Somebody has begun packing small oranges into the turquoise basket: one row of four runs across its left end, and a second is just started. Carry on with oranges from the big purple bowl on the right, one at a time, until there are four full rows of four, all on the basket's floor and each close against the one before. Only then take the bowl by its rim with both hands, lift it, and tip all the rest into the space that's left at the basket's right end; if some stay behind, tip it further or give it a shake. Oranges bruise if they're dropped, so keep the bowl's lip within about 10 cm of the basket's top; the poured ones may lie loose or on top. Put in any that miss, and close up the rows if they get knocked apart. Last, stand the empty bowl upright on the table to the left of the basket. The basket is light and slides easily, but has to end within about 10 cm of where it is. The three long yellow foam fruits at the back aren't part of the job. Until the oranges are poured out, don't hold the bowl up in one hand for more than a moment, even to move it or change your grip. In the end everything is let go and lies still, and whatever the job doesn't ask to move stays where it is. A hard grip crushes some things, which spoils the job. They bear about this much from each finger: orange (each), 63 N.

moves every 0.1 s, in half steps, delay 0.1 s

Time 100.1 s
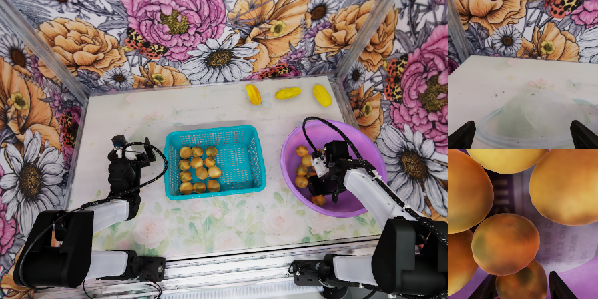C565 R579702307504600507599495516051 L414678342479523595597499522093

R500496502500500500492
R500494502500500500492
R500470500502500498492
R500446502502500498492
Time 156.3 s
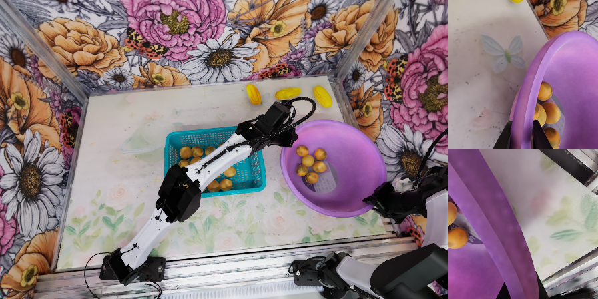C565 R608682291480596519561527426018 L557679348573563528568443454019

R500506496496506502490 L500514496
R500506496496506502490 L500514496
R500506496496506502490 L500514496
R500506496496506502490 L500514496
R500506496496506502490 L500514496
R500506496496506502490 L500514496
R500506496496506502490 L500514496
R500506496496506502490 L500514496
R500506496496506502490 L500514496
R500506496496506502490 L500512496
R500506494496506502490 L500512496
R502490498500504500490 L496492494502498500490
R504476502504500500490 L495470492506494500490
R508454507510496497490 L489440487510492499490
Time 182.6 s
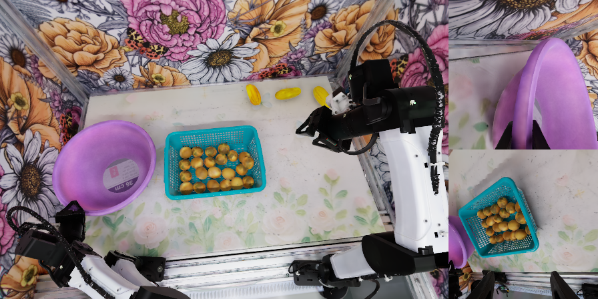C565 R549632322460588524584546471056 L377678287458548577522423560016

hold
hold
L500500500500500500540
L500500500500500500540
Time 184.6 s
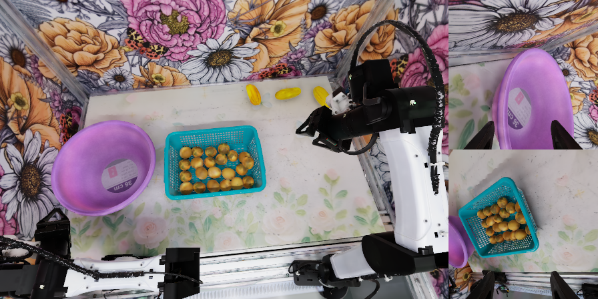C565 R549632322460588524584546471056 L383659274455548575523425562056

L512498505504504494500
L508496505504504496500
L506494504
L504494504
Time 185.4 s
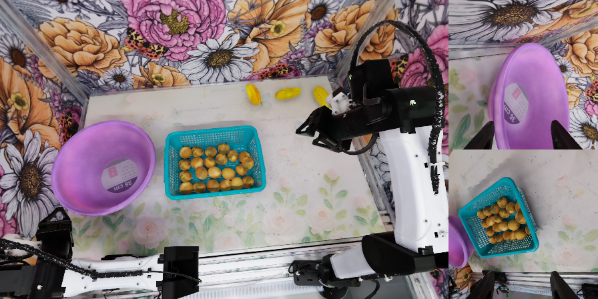C565 R549632322460588524584546471056 L384659275457547577523423560056

hold
hold
hold
hold
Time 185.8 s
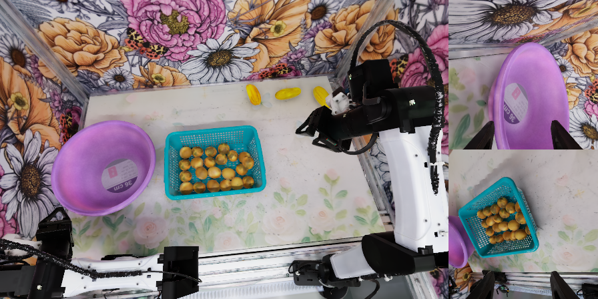C565 R549632322460589524584546471056 L384659275457547577523423560056

hold
hold
hold
hold
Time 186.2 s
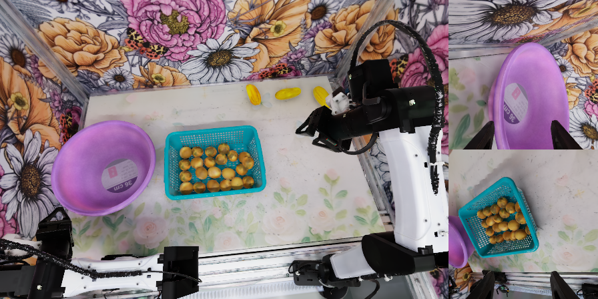C565 R549632322460589524584546471056 L384659275457547577523423560056

hold
hold
hold
hold
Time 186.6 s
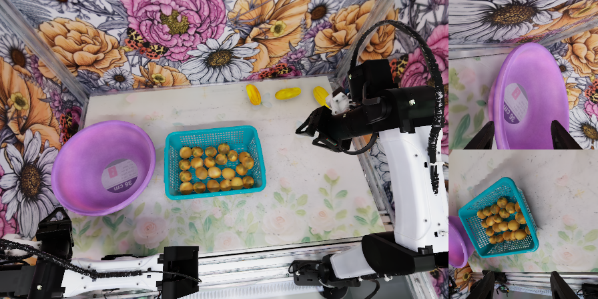C565 R549632322460589524584546471056 L384659275457547577523423560056

done
